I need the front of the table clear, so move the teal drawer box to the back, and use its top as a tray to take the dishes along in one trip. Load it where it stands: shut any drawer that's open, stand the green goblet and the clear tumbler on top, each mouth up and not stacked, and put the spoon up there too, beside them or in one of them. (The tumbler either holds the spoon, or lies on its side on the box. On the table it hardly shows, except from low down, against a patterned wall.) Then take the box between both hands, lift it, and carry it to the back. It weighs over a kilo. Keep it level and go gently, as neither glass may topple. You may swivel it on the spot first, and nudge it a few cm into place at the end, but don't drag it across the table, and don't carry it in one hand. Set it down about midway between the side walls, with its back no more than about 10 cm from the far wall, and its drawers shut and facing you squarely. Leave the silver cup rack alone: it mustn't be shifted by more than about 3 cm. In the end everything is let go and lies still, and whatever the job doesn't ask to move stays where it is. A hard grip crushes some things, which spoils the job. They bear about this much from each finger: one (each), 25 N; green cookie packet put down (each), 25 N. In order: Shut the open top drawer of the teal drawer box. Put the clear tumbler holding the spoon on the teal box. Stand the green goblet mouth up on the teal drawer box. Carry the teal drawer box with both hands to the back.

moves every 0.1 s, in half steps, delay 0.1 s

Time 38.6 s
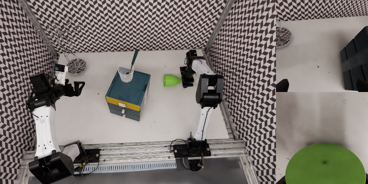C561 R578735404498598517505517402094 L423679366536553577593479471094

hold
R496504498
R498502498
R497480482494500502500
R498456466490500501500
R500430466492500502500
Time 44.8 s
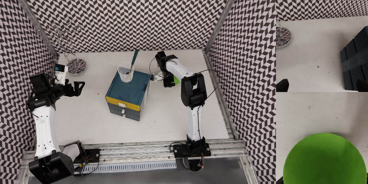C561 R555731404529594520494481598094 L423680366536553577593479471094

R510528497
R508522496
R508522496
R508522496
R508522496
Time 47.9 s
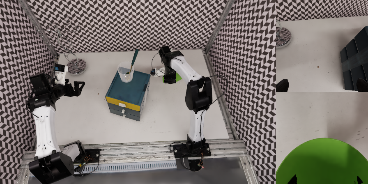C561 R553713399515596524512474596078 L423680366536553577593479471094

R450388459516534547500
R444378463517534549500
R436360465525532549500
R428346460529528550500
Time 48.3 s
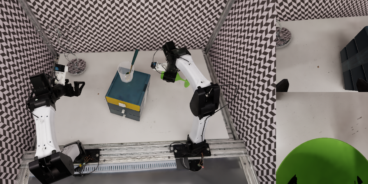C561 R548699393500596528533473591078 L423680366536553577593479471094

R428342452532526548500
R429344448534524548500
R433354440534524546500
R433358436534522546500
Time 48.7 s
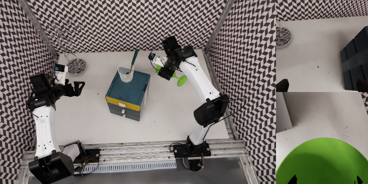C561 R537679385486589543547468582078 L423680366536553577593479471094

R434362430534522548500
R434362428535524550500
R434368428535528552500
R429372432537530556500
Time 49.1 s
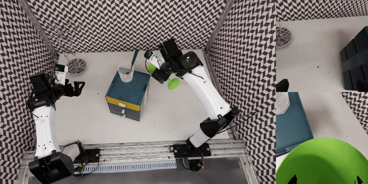C561 R526663371472580553558470576078 L423680366536553577593479471094

R431390448533530556500
R434406464529530556500
R441420481523528551500
R435426487523526551500
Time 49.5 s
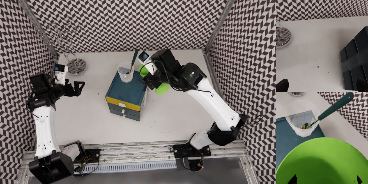C561 R514653360462568563569475568078 L423680366536553577593479471094

R429426488523524553500
R425428488523522555500
R420430494523520557500
R416434502523518559500
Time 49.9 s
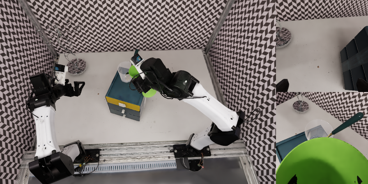C561 R502650355455557569575483563078 L423680366536553577593479471094

R414438503523518559500
R415448514523516561500
R417458524525514563500
R445480523519512549500
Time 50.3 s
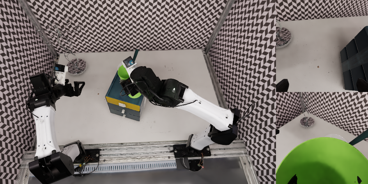C561 R490651354449544574580492560078 L423680366536553577593479471094

R467484516516508537500
R484478507512506529500
R492470504511504527500
R498472500509504522500
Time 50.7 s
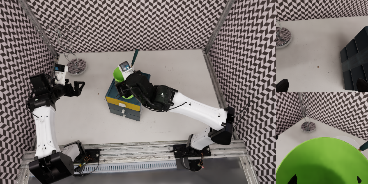C561 R486657356448539576581495558078 L423680366536553577593479471094

R502478498507504518500
R502484496505502514500
R502490496505502512500
R502496496503502510500
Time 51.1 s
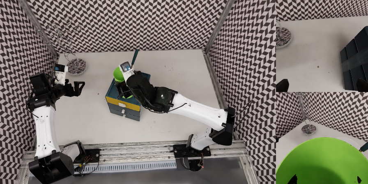C561 R486657356447536577582497557078 L423680366536553577593479471094

R502502496504502508500
R502506496502502506500
R502506496
R502506496
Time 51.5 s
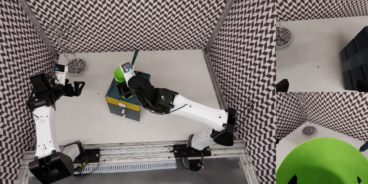C561 R486657357447534577582499557078 L423680366536553577593479471094

R500506496
R502504494
R500506494
R500506494
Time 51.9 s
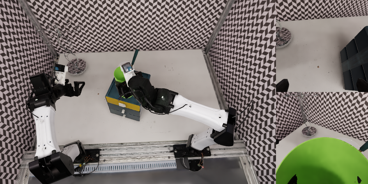C561 R486657357447534578582499557078 L423680366536553577593479471094

R500506496
R500504496
R500504496
R498504496
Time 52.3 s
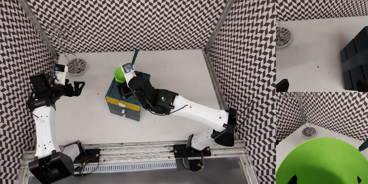C561 R487657356447533578583500556078 L423680366536553577593479471094

R498504498
R500504498
hold
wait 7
R500502500500498498517
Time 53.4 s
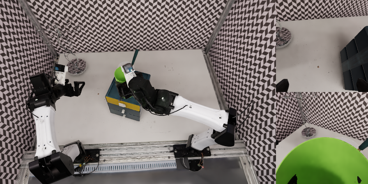C561 R487657356447533579583500556078 L423680366536553577593479471094

R500504500500500498517
R498494500502500502511
R494470504505502510500
R494466506505502512500
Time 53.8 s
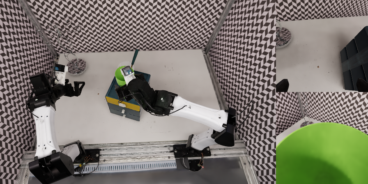C561 R487662355448538577582496557094 L423680366536553577593479471094

R494466508505502512500
R517466487504506508500
R542466466502510504500
R559460443502508502500
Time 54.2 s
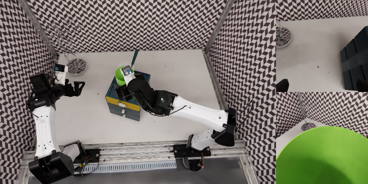C561 R487661353447537577582497557094 L423680366536553577593479471094

R576452434502510502500
R565454445502506504500
R548466458502504504500
R531482482
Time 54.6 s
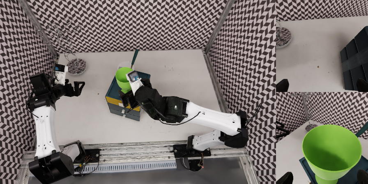C561 R494653342445533576581499559094 L423680366536553577593479471094

R522492495500506500500
R520496503500508500500
R520494505500508500500
R518494505500508502500
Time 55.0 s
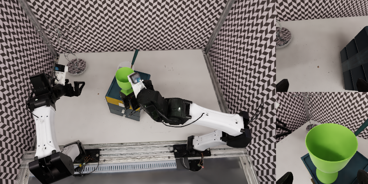C561 R494653341445534576581499559094 L423680366536553577593479471094

R518492503500506502500
R514492503
R512492501
R508494500
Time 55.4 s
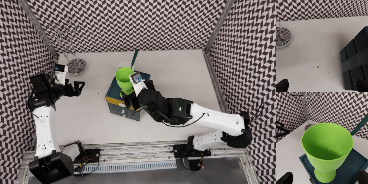C561 R496652341446533577582499557094 L423680366536553577593479471094

R502496500
R500500500
hold
hold
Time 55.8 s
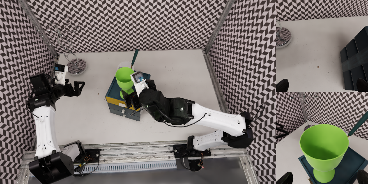C561 R497651341447533578582500557094 L423680366536553577593479471094

hold
R522516499494516502495 L512494507500490500495
R544532500488532503495 L525490515500482500495
R564548497482544507493 L557484519502480498490
R576560496479552509493 L575480520504480498490
R576564504479554509493 L585480519504480496490
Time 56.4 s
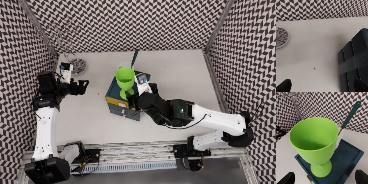C561 R502655340458537583590507543085 L433678367535554577594479472082

R571570512482554507493 L587480521506480496490
R557570527482554505493 L587484519506482496490
R542570536484554503493 L589484519506482496490
R530570544484556501493 L577496518506486496490
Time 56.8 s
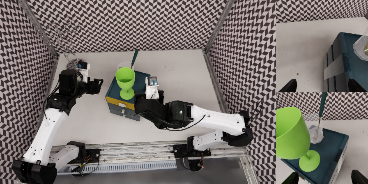C561 R510663342476544587597516519075 L453677367537553576593478470068

R524560545488558505493 L567500518506488496490
R524556539490556507493 L541500514506490498490
R526560533492554508493 L530508510504494500490
R526556529492548504493 L512508509502496500490
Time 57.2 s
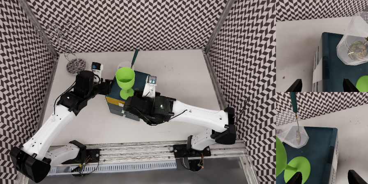C561 R511672348497550587597521491065 L464679368538553576593478469053

R523550527492542500493 L504504506502496500490
R511536525496530496493 L498502508502494500490
R503526522498520494493 L498502508502494500490
R505518514498510492493 L498502506502496500493
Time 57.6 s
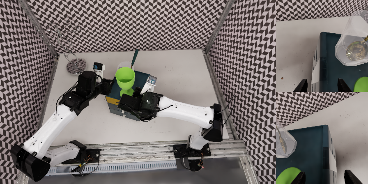C561 R510678352510553584593525474054 L465679368537553576593479470037

R508514508499506490493 L498502506
R512512505499504488493 L500502504
R510512505499504488493
R510512505499502488493
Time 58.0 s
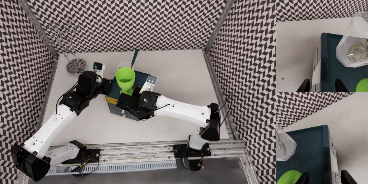C561 R510677352510553584593526473046 L465679368536553577593479471035

R510514505499502488493
R508512504499502488493
R506508502501502490494
R504504502500500494500
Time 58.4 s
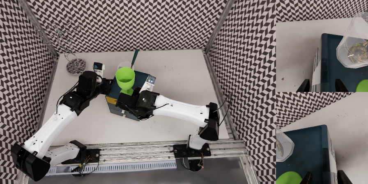C561 R511679353513553584593521472036 L465679369536552577593479471035

R504498500
R504494500
R502494500
R502496500
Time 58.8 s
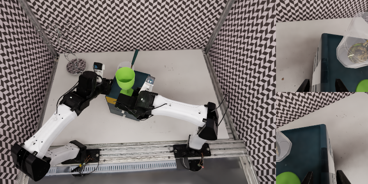C561 R511680353514553584594521471035 L465679369536553577593479471035

R502496500
hold
hold
R504498498
R504498498
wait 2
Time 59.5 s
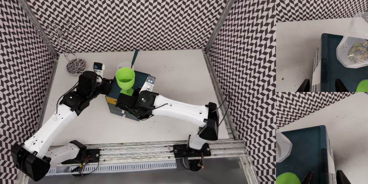C561 R511679353513553584593522471035 L465679369536553577593479471035

R500504500
hold
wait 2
R494516508 L506512508502500498500
R491528514502500502500 L509522515
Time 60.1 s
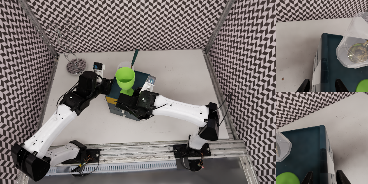C561 R512679353514553584594521472035 L465680369536552577593479471035

R489534517 L511524517504500496500
R489528515 L511516515
R489516511502498506500 L509506511506500496500
R492512508 L507502510506500496500
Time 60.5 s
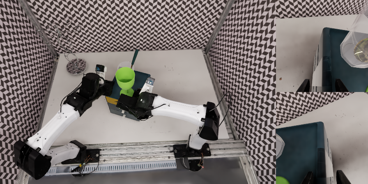C561 R512685355515552584594519471035 L466686370536553576593479471035

R494508506 L507504510
R494508506500500504500 L506508508502498498500
R496508506 L504510506
R496512506 L504508506502498500500
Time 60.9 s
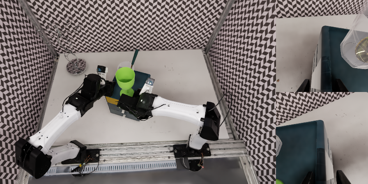C561 R512687356515552584594519471035 L467688370537553576593479470035

R496510504 L500504506
R494508502 L500504506
R494508500 L498502504
R496508498 L498502504
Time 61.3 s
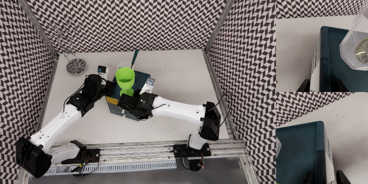C561 R512687357515551585594520471035 L467688371537552577593478470035

R496508498 L496504502
R496508498 L496504502
R496508498 L496504502
R496506498 L496502502
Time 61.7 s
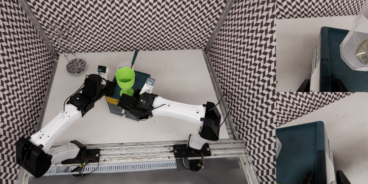C561 R512687357515551585594520471035 L467688371537552577593479470035

R496506498 L498504500
R496506498
R496506498
R496506498
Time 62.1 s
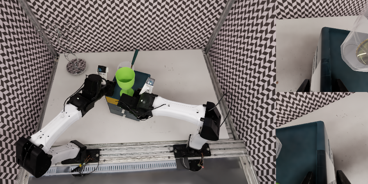C561 R512687357515551585594521471035 L467688371536552578593479471035

R496506498
R498506498
R498506498
R498504498
R498504498
R498504498
R498504498
R498504498
R500504498
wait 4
R500504500498500500494 L500504500498502500494
R500506500498500500494 L500504500498502500494
R500506498498500500488 L500506500498500500488
R502506498498500498488 L500506498498500500488
R504506498498500496488 L498506498498500500488
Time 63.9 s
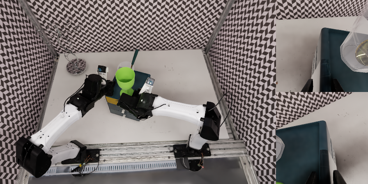C561 R511687357513551585593524471020 L468688372537551578593478470018

R508508498498500494489 L496508500498500502489
R504508498498500494490 L496508498496500502491
R502508498498500496492 L496508498496500502492
R502508498498500496495 L496508498496500502495
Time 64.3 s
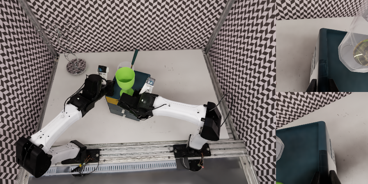C561 R511687357513551585593523471016 L468688371537551578593478470015

R502508498498500496495 L496508498496500502495
R502508500498500496504 L496508498496500502504
R502508500 L498508498
R504500498 L496502496
R506492496498500494500 L496496494494500504500
R504482498 L496482498496500502500
R502472498498500496500 L498470500
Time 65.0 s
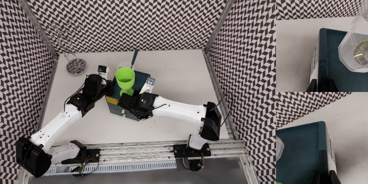C561 R511687357514552584593522471015 L468688371537552577593478470015

R504474500 L498470498
R504474502 L498472498
R506474502506502500500 L498472500
R506474504508502500500 L498472502506500496500
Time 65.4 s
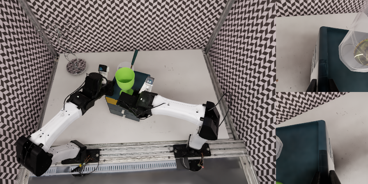C561 R511687356514554583594520471015 L468688371536555575593479470015

R506474504508502500500 L498472502506498496500
R506474504508502502500 L498472502506498496500
R506476504508502502500 L498472502506498496500
R504476504508502502500 L500474504508498496500
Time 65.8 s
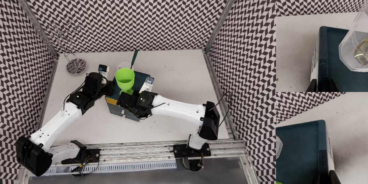C561 R511687356514555582594519471015 L468688371536556575593479470015

R506476504508502502500 L500474504508498496500
R506476506508504502500 L500474504508498496500
R506478506508504500500 L500474506508498496500
R506478506510502501500 L500476506508498496500
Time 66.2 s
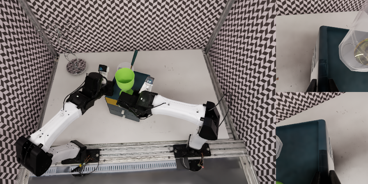C561 R511687356514556582594519471015 L468688370536557574593479470015

R506478506510502503500 L500476508510498497500
R506478508510504503500 L500476508510498497500
R506478508510504503500 L502476508510498497500
R504480508510502501500 L502476508510498497500
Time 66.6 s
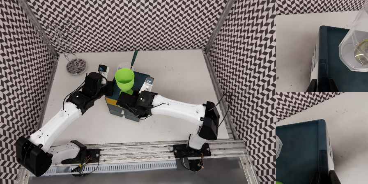C561 R511687355514556581594519471015 L468688370536557574593479470015

R504480506510502503500 L502476508510498497500
R504480506510502503500 L501478510510498497500
R504480506510502503500 L501478510510498497500
R504482508510502503500 L501478510510498497500
R504482508510502503500 L502478508508498496500
R504482506508502502500 L501478510508498496500
R504484506508502502500 L501480510508500496500
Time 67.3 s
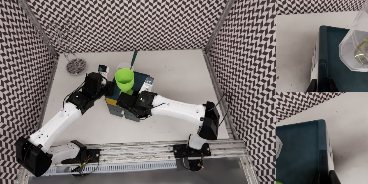C561 R511686355514555582594518472015 L467687370536556574593479471015

R504486506506502502500 L502482508508500496500
R502488504506502502500 L502484508506500496500
R502492502 L500488506
R500494502 L500490504
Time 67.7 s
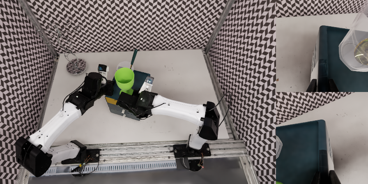C561 R511685356514553584594518472015 L468686371537554575593479470015

L500492502
L498494502
L498494502
L500494502
L500494502
L500496502
L500496502
L500496502
L500496502
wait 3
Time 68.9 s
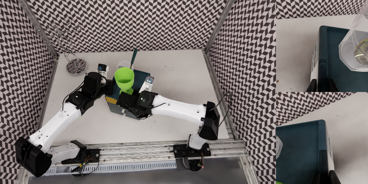C561 R511684356514552584594519472015 L468685371537554576593479470015

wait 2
R504496496492500500490 L498498494494500502490
R510490493486500497490 L495498488486500505490
R508476494486498497490 L497482490484500507490
R506472496484498495490 L496480492482500507490
R500476508484496495490 L500486504484502507490
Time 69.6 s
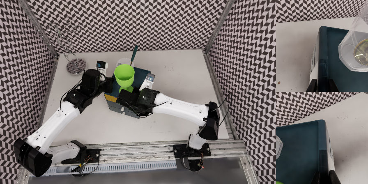C561 R511677356513552584593522472015 L468677371537553576593479469015

R493482520486494495490 L503492514486502505490
R486500535486492495490 L500508530486498505490
R477514547486488495490 L498520542486496505490
R473522563486482495490 L493532552486490505490
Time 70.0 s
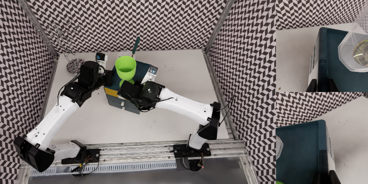C561 R513669361513552584593524471015 L470669376539551577592478468015

R468524574488476495490 L489534557486484505490
R467524586490470495490 L487534565488482505490
R469524594492468496490 L488532569488480505490
R468524574494470496490 L487532555490482507490
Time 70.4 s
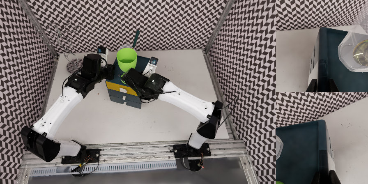C561 R513669373509555583594522476015 L470670385535553577594476474015

R470522577496470496490 L489532555490480507490
R470524583496468496490 L485532557490478507490
R466526576496470498490 L483534553490480507490
R465530584496468496490 L481540557487478509490
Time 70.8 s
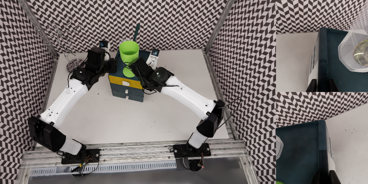C561 R516669383505555584595522480015 L472669394532553579594476478015

R461530592496466496490 L475542561487476509490
R459528584496468498490 L473538555487476509490
R459524590496466496490 L471534559489474509490
R459522596498464496490 L469532560489472509490
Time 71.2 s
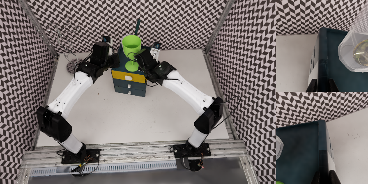C561 R517671393502556583596521483015 L473672402529555579595475483015

R459518588500464496490 L469528554491474510490
R461522594500464496490 L469528560491472512490
R461524600498462496490 L467530562491470512490
R459522590498464496490 L465528554491472512490
